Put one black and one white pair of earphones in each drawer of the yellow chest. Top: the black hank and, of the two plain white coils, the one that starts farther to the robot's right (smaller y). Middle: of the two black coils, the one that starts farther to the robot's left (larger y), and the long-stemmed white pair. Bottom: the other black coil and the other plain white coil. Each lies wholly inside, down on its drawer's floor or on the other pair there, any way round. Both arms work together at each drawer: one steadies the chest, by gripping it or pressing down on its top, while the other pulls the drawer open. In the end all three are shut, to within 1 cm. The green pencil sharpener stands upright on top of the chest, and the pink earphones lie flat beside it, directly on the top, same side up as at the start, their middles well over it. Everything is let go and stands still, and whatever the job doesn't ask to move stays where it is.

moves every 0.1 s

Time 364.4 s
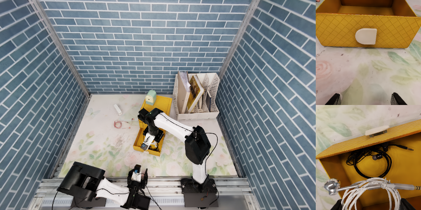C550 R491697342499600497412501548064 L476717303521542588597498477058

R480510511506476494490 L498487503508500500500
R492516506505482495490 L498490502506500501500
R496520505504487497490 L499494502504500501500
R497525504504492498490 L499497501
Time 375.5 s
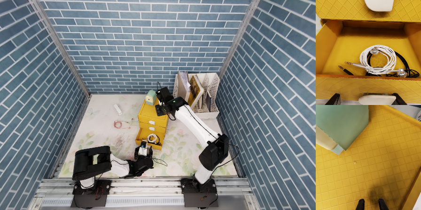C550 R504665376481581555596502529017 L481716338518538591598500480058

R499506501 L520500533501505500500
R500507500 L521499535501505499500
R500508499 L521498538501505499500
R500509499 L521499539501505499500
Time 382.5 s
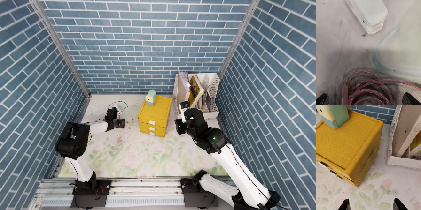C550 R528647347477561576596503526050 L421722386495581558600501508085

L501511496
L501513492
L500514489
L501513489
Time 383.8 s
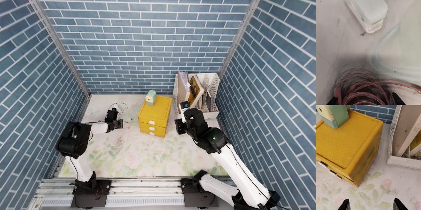C550 R528647347477561576596503526050 L421724385495581559600501507055

L501460491
L501461497
L501470500
L500486497
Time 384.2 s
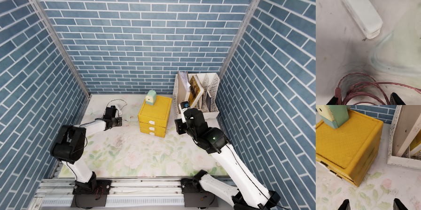C550 R528647347477561576596503526050 L421715385495581559600501507055

L500493495
L500492498
L501490499
L500490501
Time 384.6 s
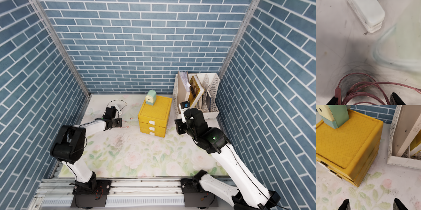C550 R528647347477561576596503526050 L420716383495582556600501507055

L501489502
L501492503
L500495502
L500499501
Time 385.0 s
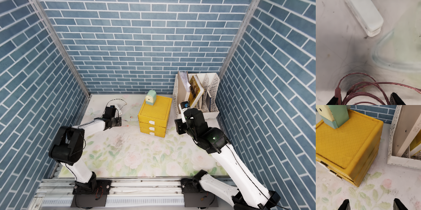C550 R528647347477561576596503526050 L420714384495581558600501508055

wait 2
L505478496502501499490
L508457491503501498490
L512436487505501497490
L513429485506501497490
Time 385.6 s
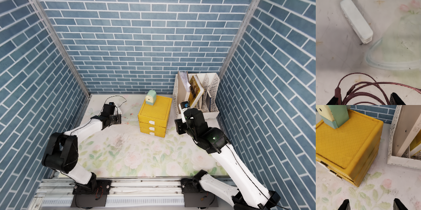C550 R528647347477561576596503526050 L424698382497577564600498506055

L514437481503500498490
L514447476499500499490
L516452474498500499490
L518452474498499499490
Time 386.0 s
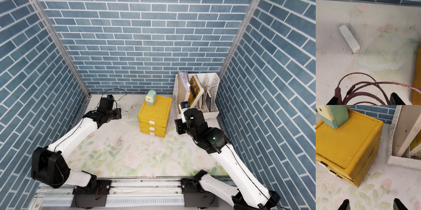C550 R528647347477561576596503526050 L430677378501572569600495504055

L522452474499498500490
L526453475499498500490
L532459476498497500490
L535464477498496501490
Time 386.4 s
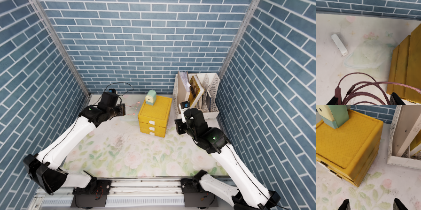C550 R528647347477561576596503526050 L443654371506568573600490501055

L535480484497495502490
L534497491495494503490
L531508495493492505490
L519511499494493505490
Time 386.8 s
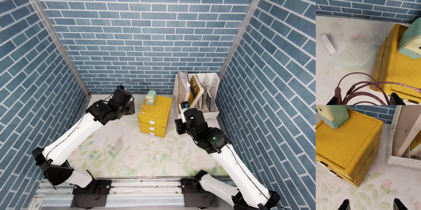C550 R528647347477561576596503526050 L458646367506568573599489502055

L521512502496493504490
L524514505496493504490
L534514509497493504490
L527516507497495504490
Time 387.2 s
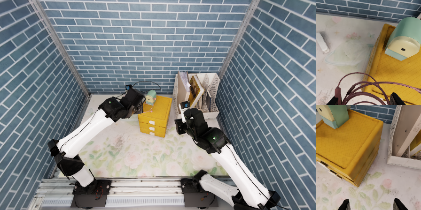C550 R528647347477561576596503526050 L466646368503569573599489506055

L523522510496494506490
L520523513496494506490
L525523516497494506490
L523527513496495506490
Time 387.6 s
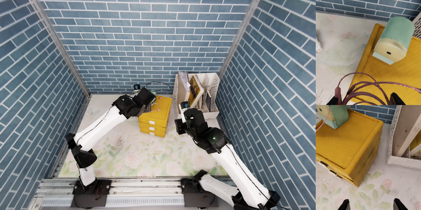C550 R528647347477561576596503526050 L476648371500569572599490510055

L517527510495495507490
L510524510495494507490
L506523509496495507490
L503523506496495507490
